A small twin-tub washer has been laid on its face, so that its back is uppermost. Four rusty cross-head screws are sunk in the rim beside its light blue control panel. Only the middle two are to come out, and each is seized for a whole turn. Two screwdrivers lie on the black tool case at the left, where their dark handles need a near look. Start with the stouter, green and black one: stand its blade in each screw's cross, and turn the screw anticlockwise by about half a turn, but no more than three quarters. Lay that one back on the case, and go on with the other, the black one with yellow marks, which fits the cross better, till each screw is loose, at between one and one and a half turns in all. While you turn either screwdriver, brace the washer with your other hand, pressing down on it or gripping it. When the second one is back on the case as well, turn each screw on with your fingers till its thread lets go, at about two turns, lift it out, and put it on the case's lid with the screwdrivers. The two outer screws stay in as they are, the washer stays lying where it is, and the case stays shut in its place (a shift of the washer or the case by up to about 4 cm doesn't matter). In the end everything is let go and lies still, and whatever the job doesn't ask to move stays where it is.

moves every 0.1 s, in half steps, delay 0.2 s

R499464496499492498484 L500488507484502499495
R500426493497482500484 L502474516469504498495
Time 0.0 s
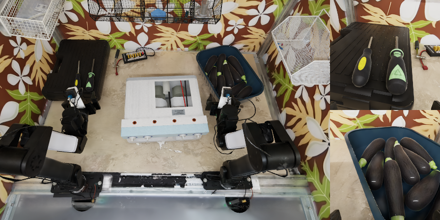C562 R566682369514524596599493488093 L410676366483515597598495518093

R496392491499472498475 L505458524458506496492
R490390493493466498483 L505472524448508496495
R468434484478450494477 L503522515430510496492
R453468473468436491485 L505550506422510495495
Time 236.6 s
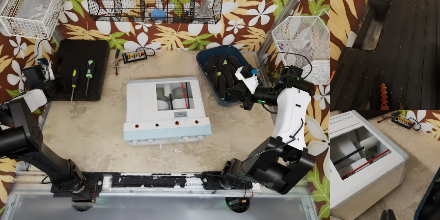C562 R559645351428550548555501583000 L373681388483563576597499523029

L504454482
L516432458
L526416441
L536418421
L545444402
L582480440480522507500
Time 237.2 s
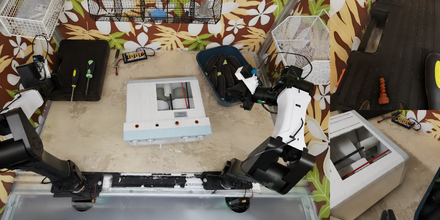C562 R559645351428550548555501583000 L375669384481560578597500523029

L618498488471546518500
L648506523467566529500
L650496532469574535500
L644490521474574539500
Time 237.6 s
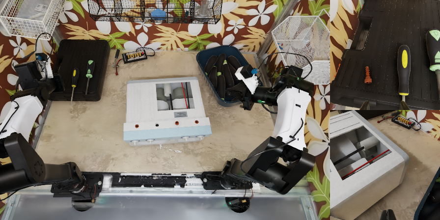C562 R559645351428550548555501583000 L389661378488561578599506510029

L641490510476576542500
L645494495478576544500
L647496487479578545500
L645496475483578545500
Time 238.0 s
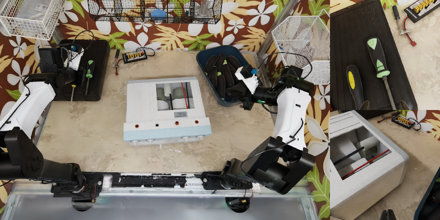C562 R559645351428550548555501583000 L414656384507567574592523470029

L641496466486578545500
L637498454486578545500
L635496448489580545500
L633502437490580544500
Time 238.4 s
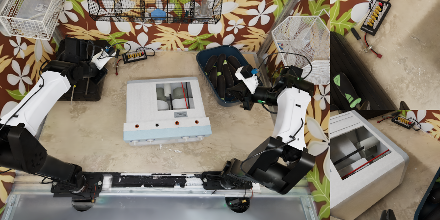C562 R559645351428550548555501583000 L440652382522573565566538435029

L628510428493582545500
L625516416495582544500
L621518411498584544500
L614518402499584543500
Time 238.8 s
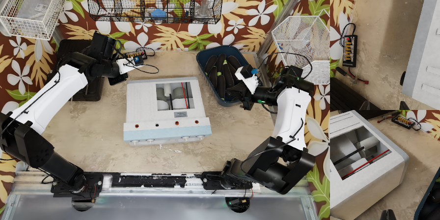C562 R559645351428550548555501583000 L465649374532578553525547415029

L608516396502584543500
L599516388504586542500
L593516383505586541500
L582516375507586540500
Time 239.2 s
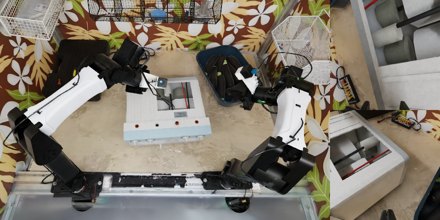C562 R559645351428550548555501583000 L487649360538583540477551417029

L576518370507586540500
L566518363508588538500
L559518360508588538500
L531526403506580542500
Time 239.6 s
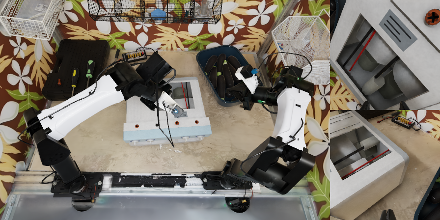C562 R559645351428550548555501583000 L504648340541587528436549440029

L511532450503570548500
L494540485501562552500
L484546492497560554500
L472540486496544545500
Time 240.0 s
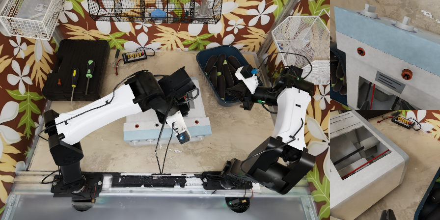C562 R559645351428550548555501583000 L515648326537591518412540474029

L464532482493528535500
L457522479492514526500
L468516484493508518500
L476516488493506515500
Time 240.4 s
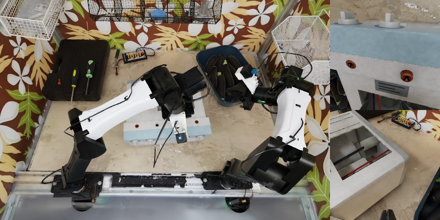C562 R559645351428550548555501583000 L516651327526596513404527493029

L479514488494504512500
L483514490494502509500
L490510493495500506500
L495510496
